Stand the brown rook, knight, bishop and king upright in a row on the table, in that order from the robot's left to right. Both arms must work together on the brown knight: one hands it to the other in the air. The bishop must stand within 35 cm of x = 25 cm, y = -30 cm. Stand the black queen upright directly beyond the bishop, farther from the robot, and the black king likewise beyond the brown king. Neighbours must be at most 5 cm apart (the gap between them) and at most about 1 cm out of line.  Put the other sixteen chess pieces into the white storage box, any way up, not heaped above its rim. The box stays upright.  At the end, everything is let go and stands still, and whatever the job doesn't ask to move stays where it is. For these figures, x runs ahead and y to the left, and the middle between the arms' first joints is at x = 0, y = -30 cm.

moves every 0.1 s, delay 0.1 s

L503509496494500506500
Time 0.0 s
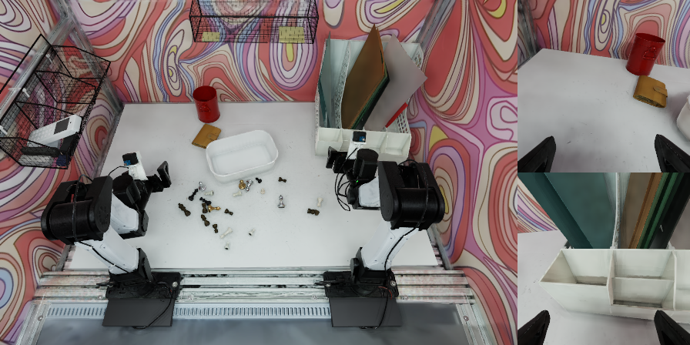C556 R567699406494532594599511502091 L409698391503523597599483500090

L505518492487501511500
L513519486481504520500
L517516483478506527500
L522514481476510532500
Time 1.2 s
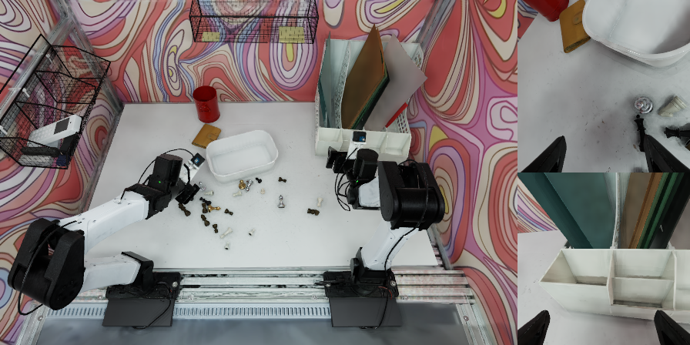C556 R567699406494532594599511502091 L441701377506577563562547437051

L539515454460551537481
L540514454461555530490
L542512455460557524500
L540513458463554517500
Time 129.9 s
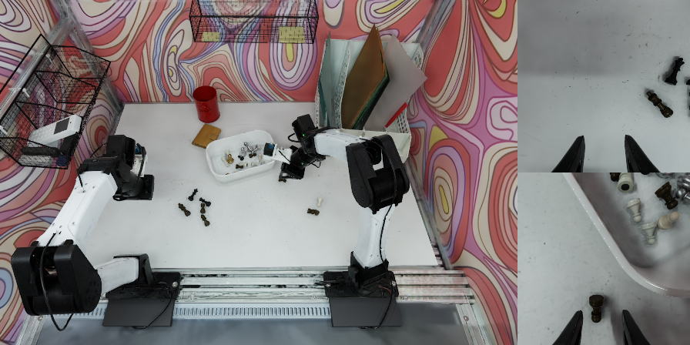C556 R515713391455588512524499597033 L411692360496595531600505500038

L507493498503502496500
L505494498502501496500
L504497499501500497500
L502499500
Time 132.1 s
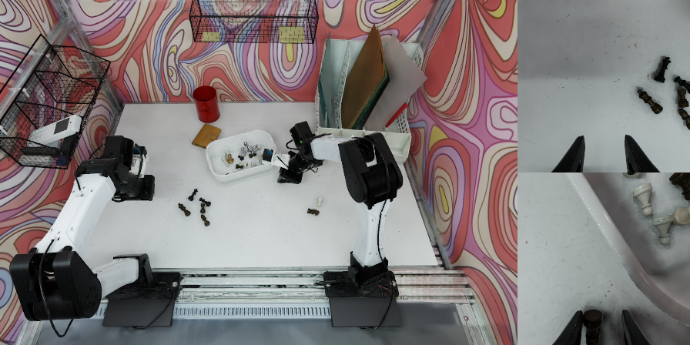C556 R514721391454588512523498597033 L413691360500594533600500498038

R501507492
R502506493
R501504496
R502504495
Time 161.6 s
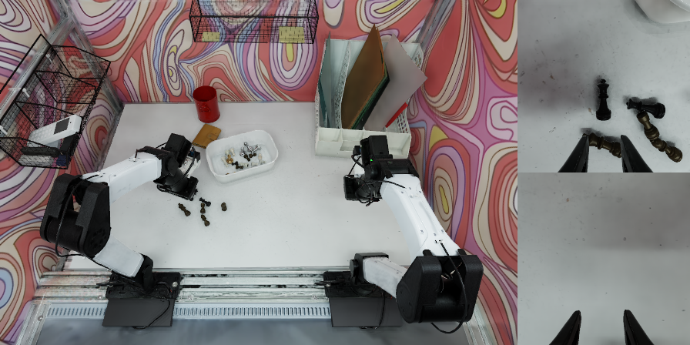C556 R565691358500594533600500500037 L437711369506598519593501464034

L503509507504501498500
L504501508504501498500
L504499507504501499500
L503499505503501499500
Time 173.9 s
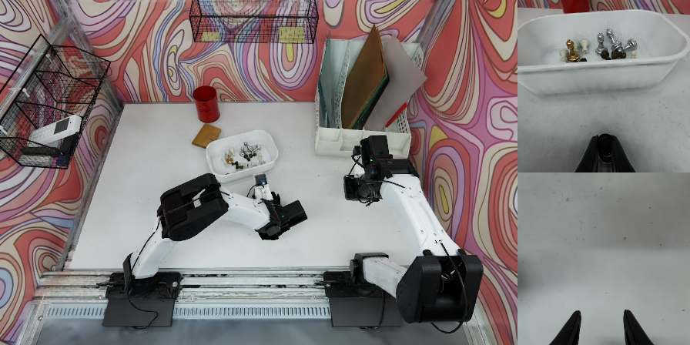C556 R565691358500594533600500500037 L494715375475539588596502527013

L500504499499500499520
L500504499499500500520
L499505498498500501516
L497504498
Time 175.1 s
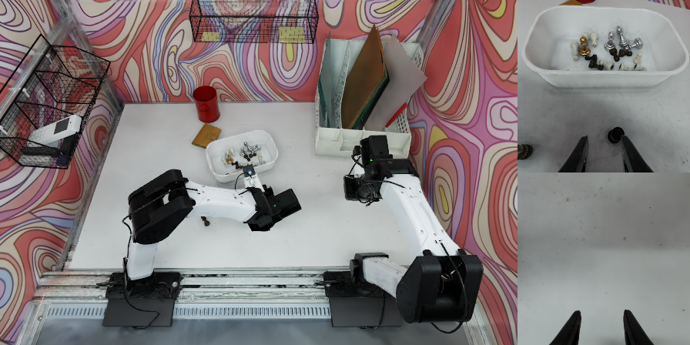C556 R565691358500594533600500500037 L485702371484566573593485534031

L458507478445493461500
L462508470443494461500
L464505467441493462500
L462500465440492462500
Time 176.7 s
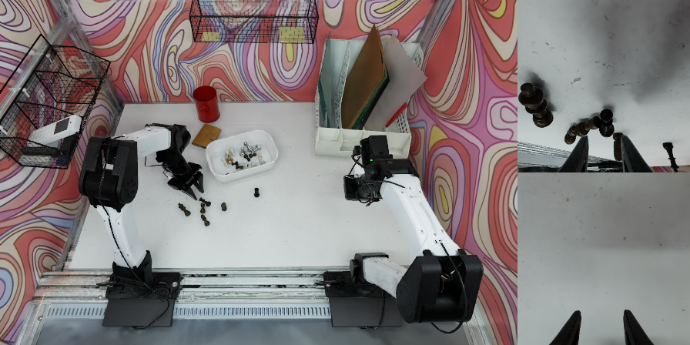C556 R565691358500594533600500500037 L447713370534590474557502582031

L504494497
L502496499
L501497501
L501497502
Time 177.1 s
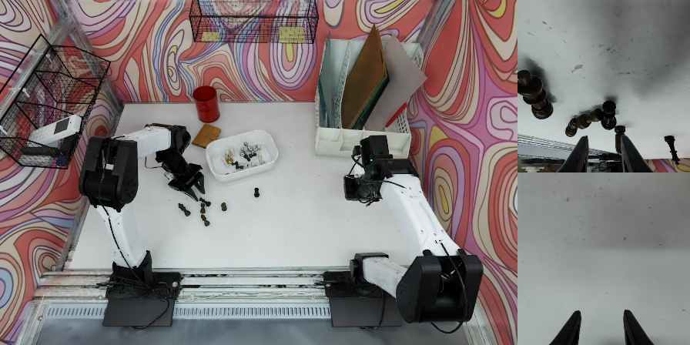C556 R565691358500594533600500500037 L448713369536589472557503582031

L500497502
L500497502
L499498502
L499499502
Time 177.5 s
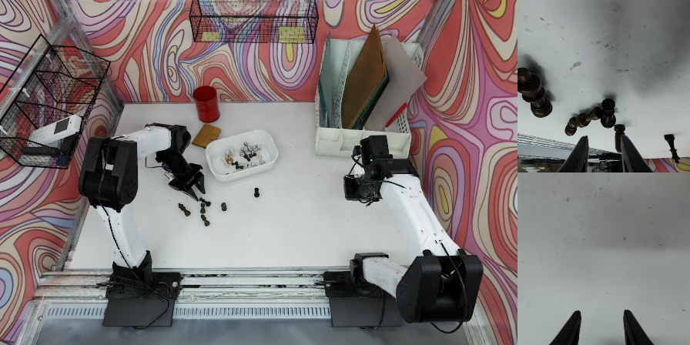C556 R565691358500594533600500500037 L448712369536589472558502582031

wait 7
L500509504502500500500
L501518506
L501525505
L501532501
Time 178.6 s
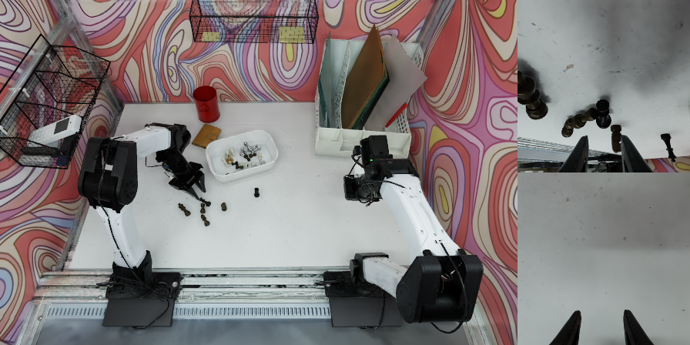C556 R565691358500594533600500500037 L448713371537590476558498582031

L499530496
L499525495496500501500
L499517496497500501500
L500514497497500501500
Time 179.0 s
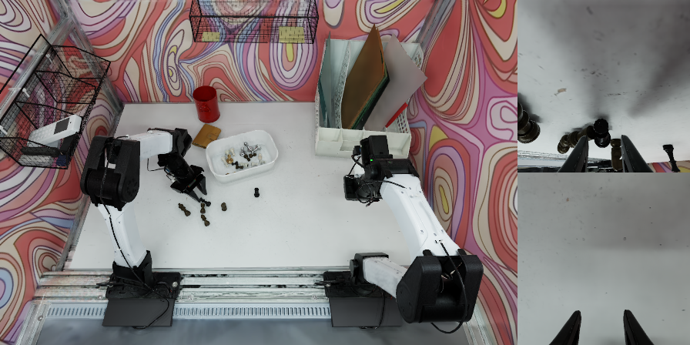C556 R565691358500594533600500500037 L448717371537590475558498582031

L500513496497500501500
L499513496497500501500
L499513495497500501500
L499511495497500501500
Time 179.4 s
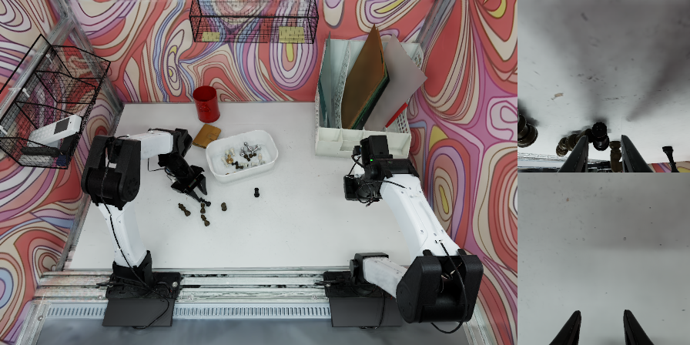C556 R565691358500594533600500500037 L448719371537590475558499582031

L499507496
L500503498
hold
hold
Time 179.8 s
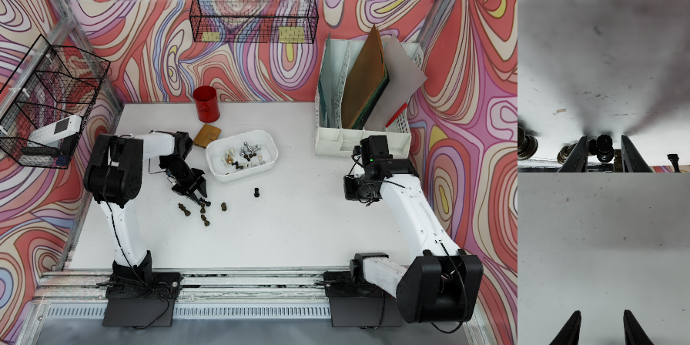C556 R565691358500594533600500500037 L448721370536589474558501582031

hold
hold
hold
L500499500499500500475
L500499500499500500475
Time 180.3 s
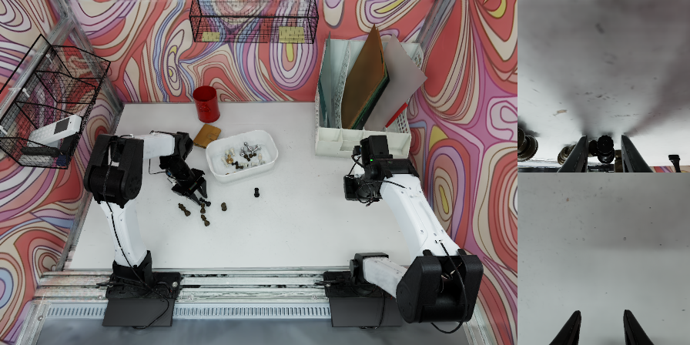C556 R565691358500594533600500500037 L448721370536589473558501582019

L500499498499500500487
L500499497498500500495
L499486495497500500495
L498473493496500501495
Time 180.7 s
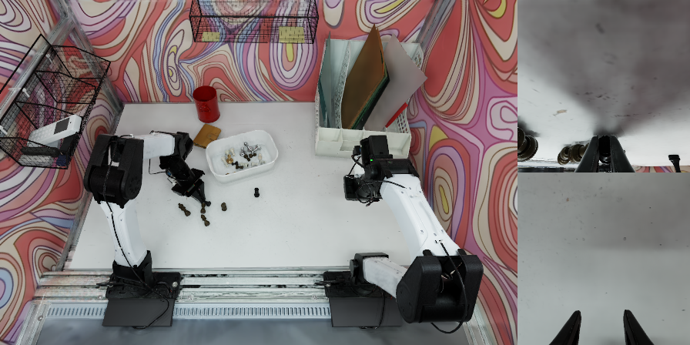C556 R565691358500594533600500500037 L448721369536589473558501582012

L500453501504501503490
L502435511513502504490
L514435522534507509490
L523445529550511514490
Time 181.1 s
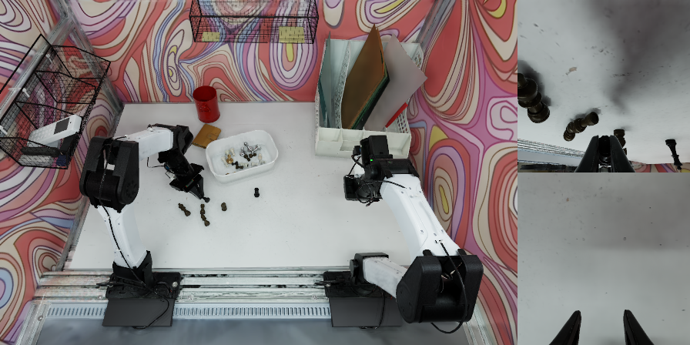C556 R565691358500594533600500500037 L449708371532593480560496580012

L531464526559515520490
L533477528563515524490
L531484532563512527490
L531481537564510527490
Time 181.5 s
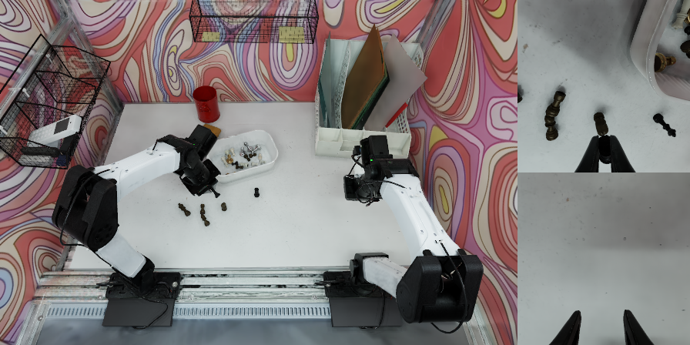C556 R565691358500594533600500500037 L462703368512596525582476552012

L531477538563508527490
L531472536562507527490
L532479532559506528490
L532488525555504530490
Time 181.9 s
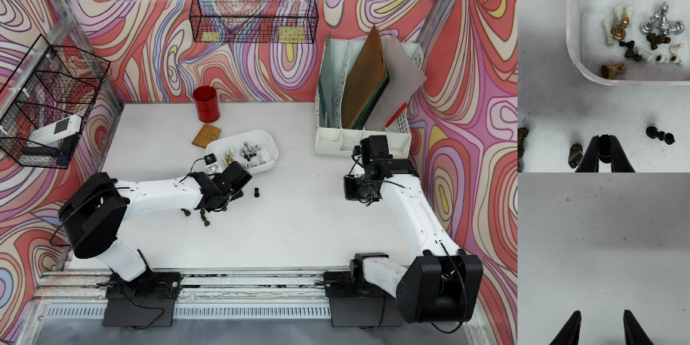C556 R565691358500594533600500500037 L474705372497571570596482523012

L524499519544501525490
L519503515534499517490
L509502513523497508490
L504504510514497502490
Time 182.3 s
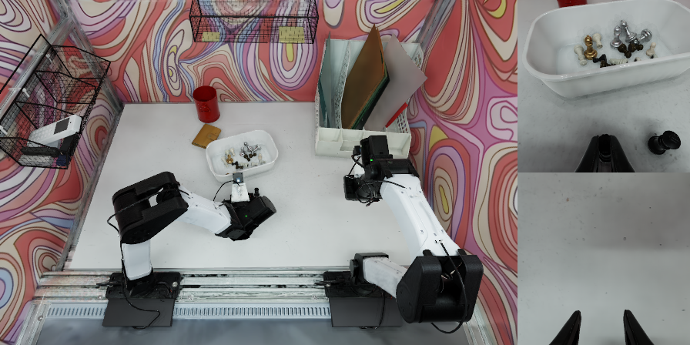C556 R565691358500594533600500500037 L480714373488545588599503512012

L500497508510497499490
L500496505506498499490
L500496503504499499490
L500497503
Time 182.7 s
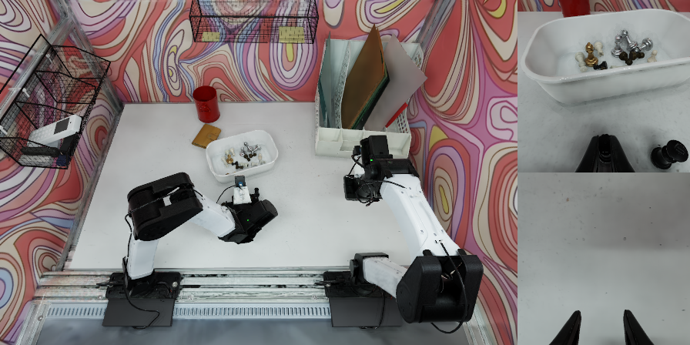C556 R565691358500594533600500500037 L480715375486540591599501514012

L500497503
L500496503
L500497502
L500497502
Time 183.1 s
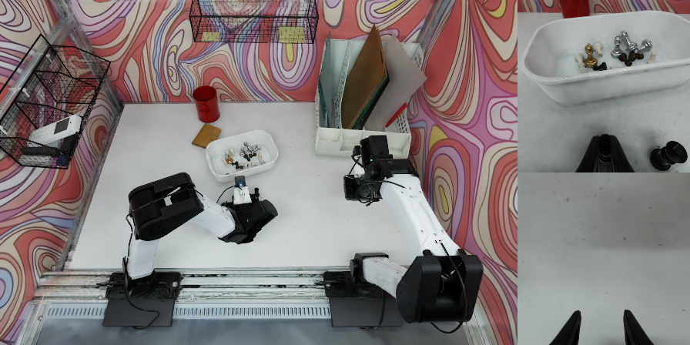C556 R565691358500594533600500500037 L481715375487539591599501514012

L499497502
L499497501
L499498501
hold
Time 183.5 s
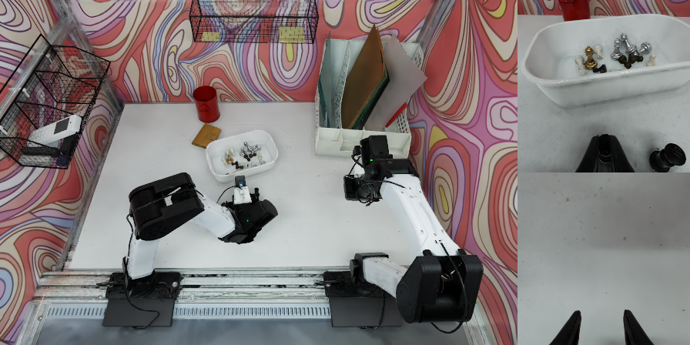C556 R565691358500594533600500500037 L480714375486537592599501514012

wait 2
L501501500
L501503500
L501504500
L500505500
L500504500500500500520
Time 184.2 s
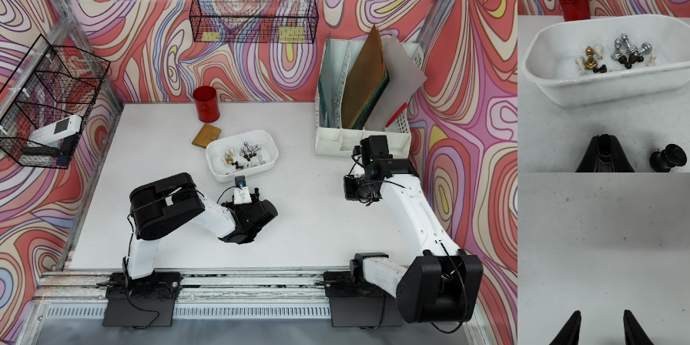C556 R565691358500594533600500500037 L480715375486537592599500515012

L500503500499500500520
L499504499499500501516
L497505498498500502500
L496495493497500503500
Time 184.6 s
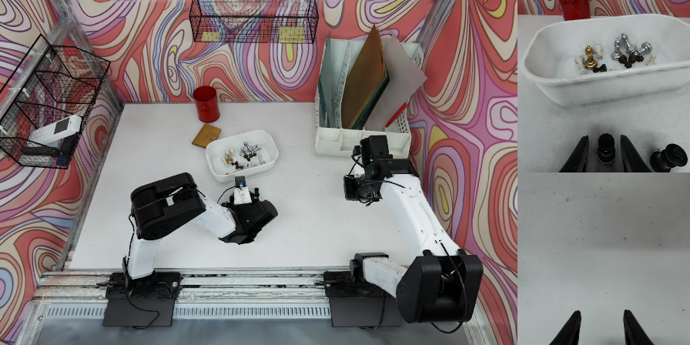C556 R565691358500594533600500500037 L481715375486537592599500515030

L495486488497500504500
L495473482492500501500
L497460479489501495500
L486467479475500484500
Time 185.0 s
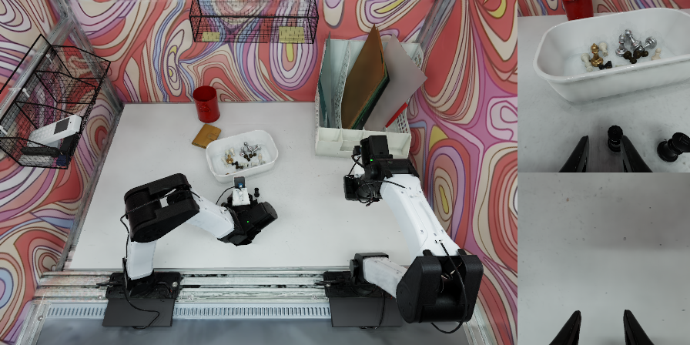C556 R565691358500594533600500500037 L478709372485541590599505515030

L474483478461498475500
L461501476450496472500
L454512473445495471500
L456517465442495472521
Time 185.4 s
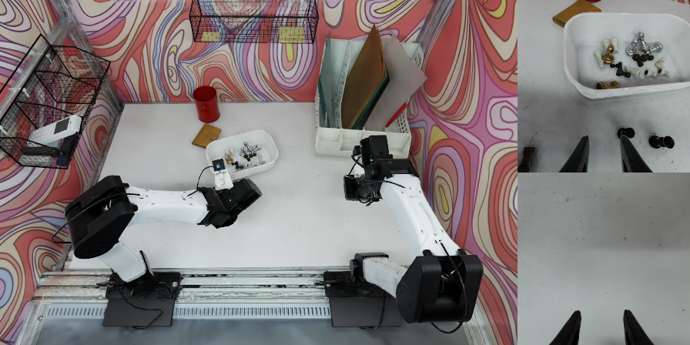C556 R565691358500594533600500500037 L467701371495571571596484524030

L460516459440496472521
L464511457439494472511
L467504457440494471500
L466502461440492472500
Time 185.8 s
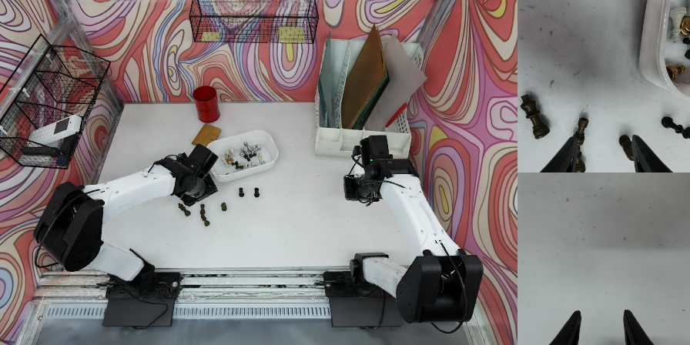C556 R565691358500594533600500500037 L448705367507597525585481549050

L463505462438490473500
L471513469448491478500
L481515475460493482500
L498516480476497486500
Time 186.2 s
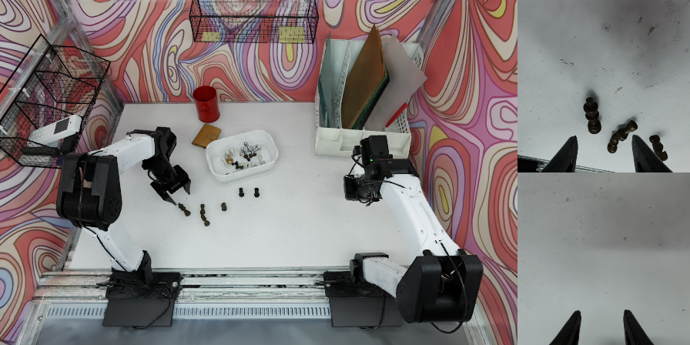C556 R565691358500594533600500500037 L431713364523595478573499568050

L507517488488499490500
L510514492494499492500
L510514492496499494500
L508509495495498494500
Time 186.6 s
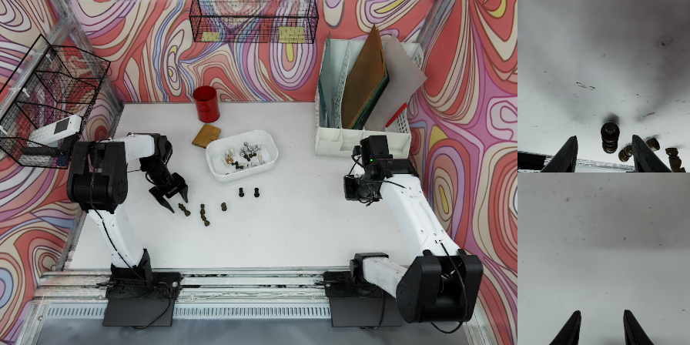C556 R565691358500594533600500500037 L431719362526592470573502568050

L506505499495498494500
L506499500496498494500
L506498499496498495500
L506498498497498496500
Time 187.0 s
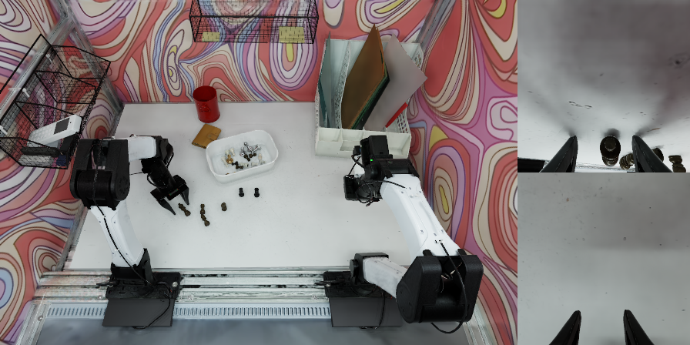C556 R565691358500594533600500500037 L431721363527591468574501567050

L506498498497498496500
L506498498497498496500
L506498498497498496500
L506498498497498497500
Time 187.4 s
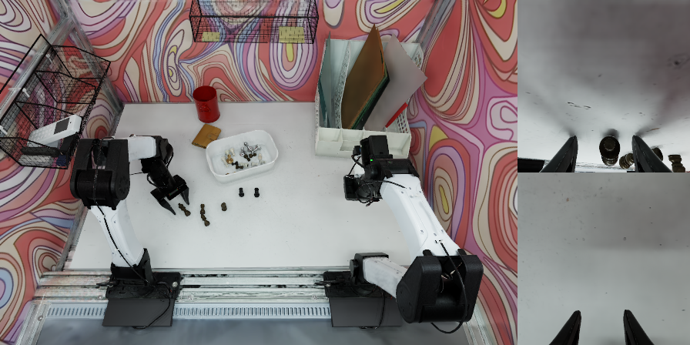C556 R565691358500594533600500500037 L431721363528591468574501568050

L505498498497498497500
L504498498497498498500
L503498497498499498500
L502498497
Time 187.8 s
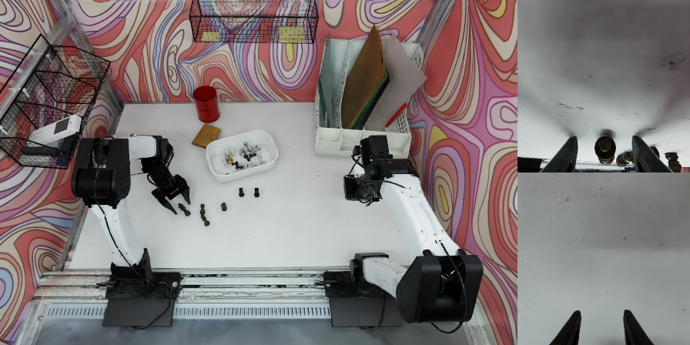C556 R565691358500594533600500500037 L432721363530590467573500568050

L501498497
L501498497
L500498497
L500498498
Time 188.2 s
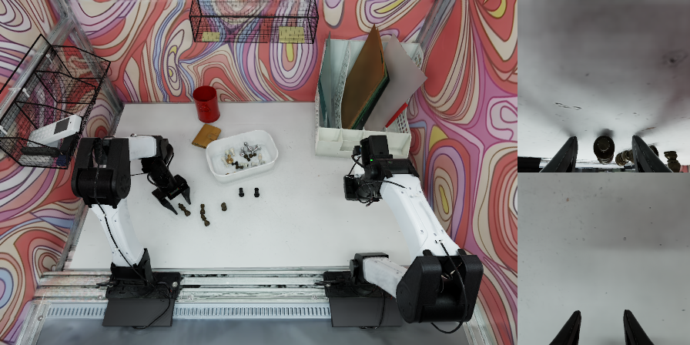C556 R565691358500594533600500500037 L432721363531589467573500568050

L500499498
hold
hold
hold
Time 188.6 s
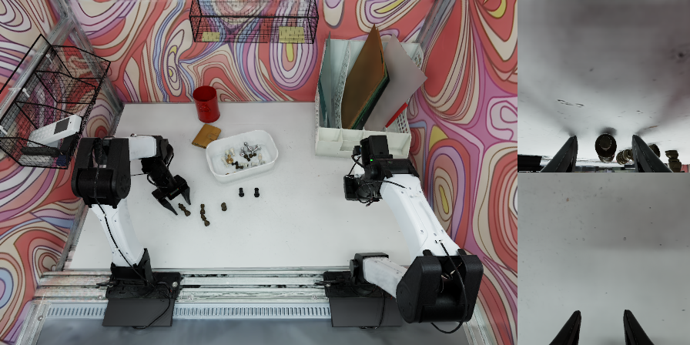C556 R565691358500594533600500500037 L432721362531589466573501568050

L500499500500500500460
L500499500500500500460
L500499498499500500475
L500498497498500500492
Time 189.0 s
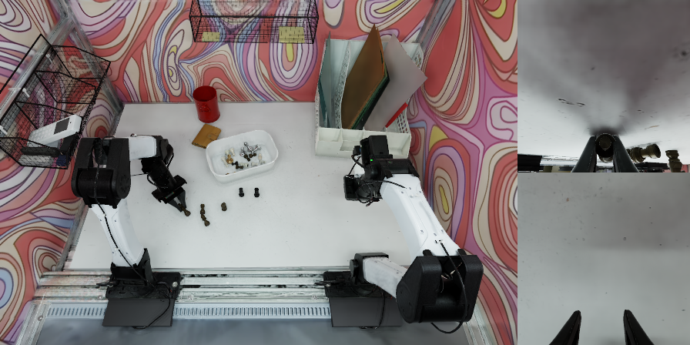C556 R565691358500594533600500500037 L432721362531589466573501568016

L500482494497500500493
L500467493497500500493
L505444502505501500490
L510425511514502500490
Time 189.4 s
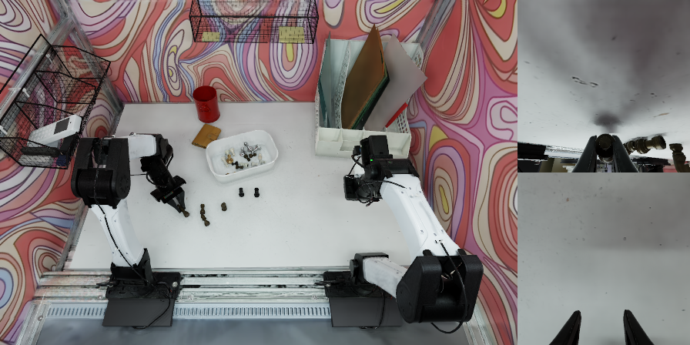C556 R565691358500594533600500500037 L432715361531588463573504569015

L532429520536509499490
L553443524552516499490
L569466520562521503490
L572481526568521505490
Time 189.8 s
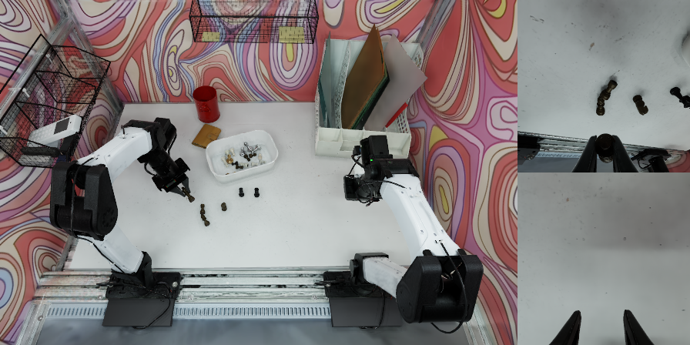C556 R565691358500594533600500500037 L447695362530595497583476550015

L570489533569518508490
L569486541572514509490
L572481542573512509490
L574476539574510509490
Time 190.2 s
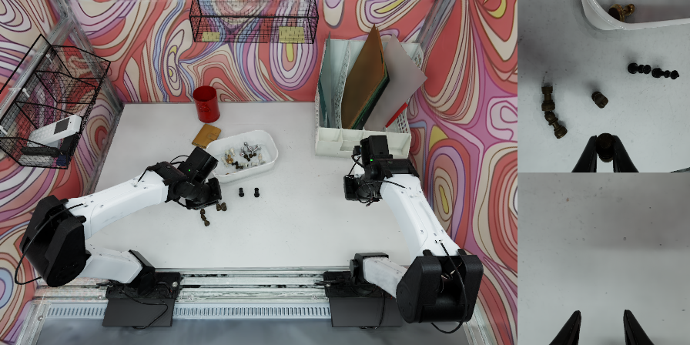C556 R565691358500594533600500500037 L469701358526588540595470504015

L571479533569507509490
L566484527564505510490
L551492522551501507490
L539497518541499503490
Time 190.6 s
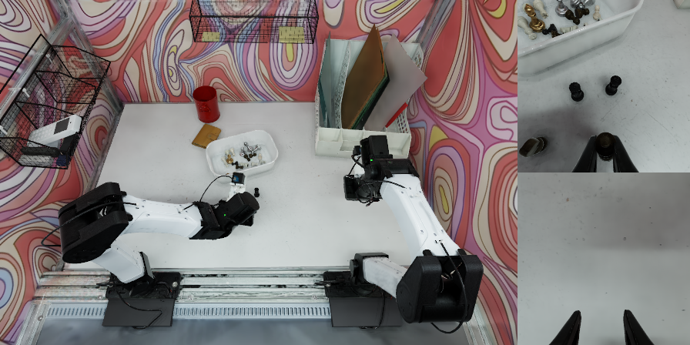C556 R565691358500594533600500500037 L489710359525562574596494473015

L522499515527497498490
L510503511518497497490
L505494509512496494490
L503493506508497496490
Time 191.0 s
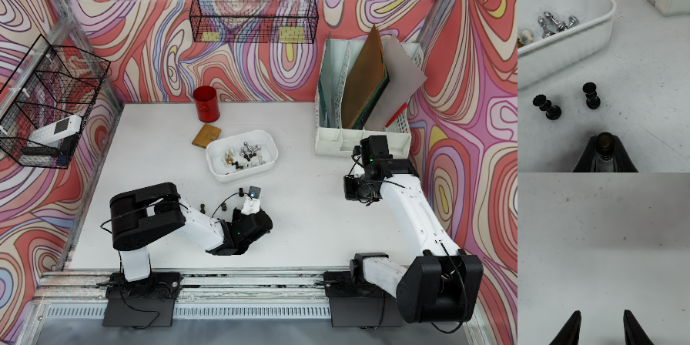C556 R565691358500594533600500500037 L494715361523548584596502473015

L501493503506498497490
L501493503505499498490
L501493503505499498490
L501493502505499498490
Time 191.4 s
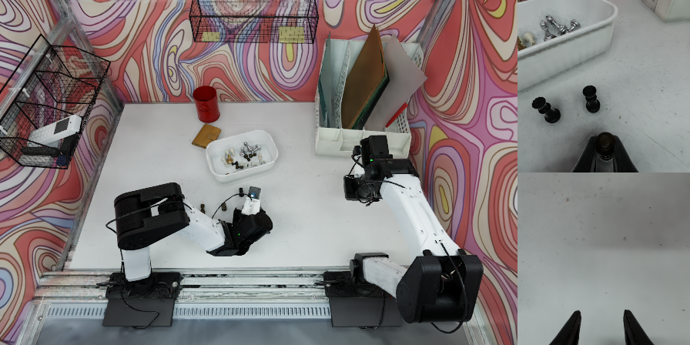C556 R565691358500594533600500500037 L494715362523547585596501473015

L501493502505499497490
L502493502504499497490
L502493502503499497490
L502494502
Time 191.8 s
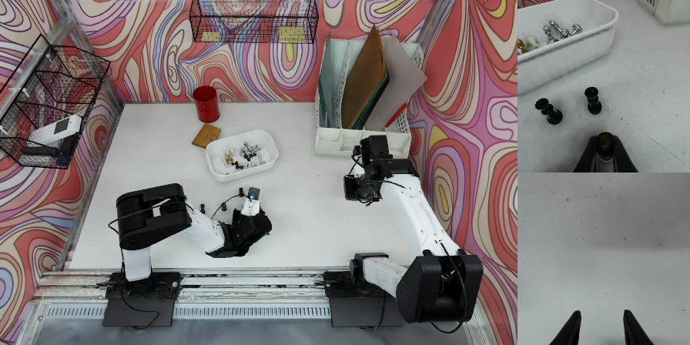C556 R565691358500594533600500500037 L494714362523544587596502474015

L502497501
L501498500
hold
hold
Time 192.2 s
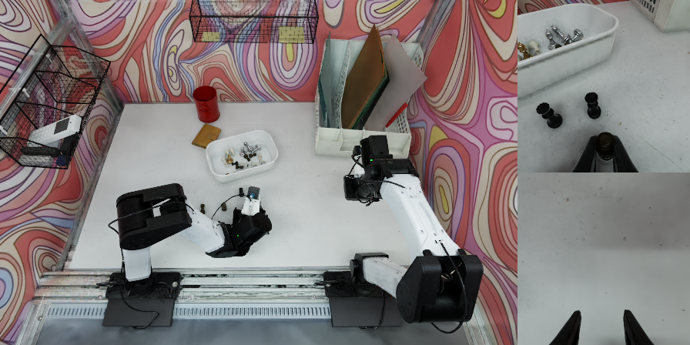C556 R565691358500594533600500500037 L494713362523543587597500474015

hold
L501502500
L501504500
L501506500
L501507500
L500505500499500500520
L500503500499500500520
